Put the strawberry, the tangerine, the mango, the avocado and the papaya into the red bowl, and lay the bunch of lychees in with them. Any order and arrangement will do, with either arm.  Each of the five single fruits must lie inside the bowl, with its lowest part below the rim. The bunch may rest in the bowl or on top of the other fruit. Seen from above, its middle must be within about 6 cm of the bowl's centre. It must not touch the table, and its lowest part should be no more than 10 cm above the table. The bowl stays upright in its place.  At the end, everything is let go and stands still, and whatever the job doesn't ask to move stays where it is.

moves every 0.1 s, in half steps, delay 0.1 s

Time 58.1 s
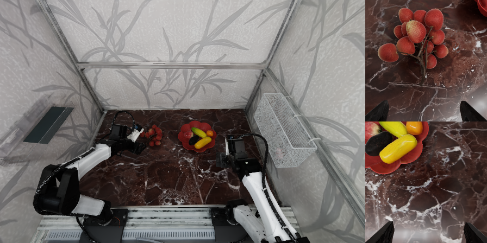C550 R556682344501583556600500499083 L437695374534577553584500446084

hold
hold
L507520515500502500495
L516540530500504500495
L525560544500506500491
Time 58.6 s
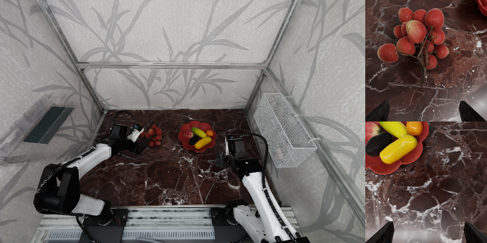C550 R556682344501583556600500499084 L438697374534578553584499446081

L532562553503506501491
L532542553508506499491
L533524548512506498491
L526510540512504498491
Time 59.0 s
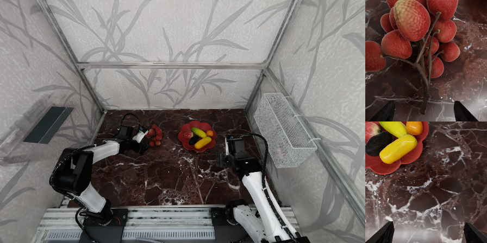C550 R556682344501583556600500499084 L440709380534580549584498445068

L521506533510502499491
L518502522508502499491
L513498513506500500491
L509496508504500501494
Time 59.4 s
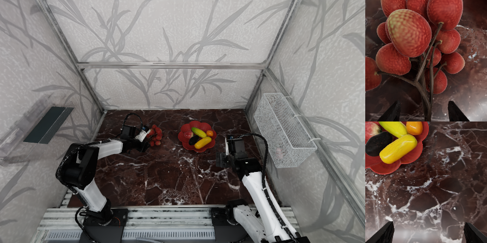C550 R556682344501583556600500499084 L442712384535578551583499444055

L506496506
L506498504
L505498503
L503498503
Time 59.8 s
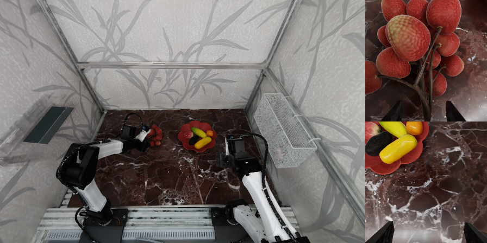C550 R556682344501583556600500499084 L443711385536578552583499444051

hold
hold
hold
hold
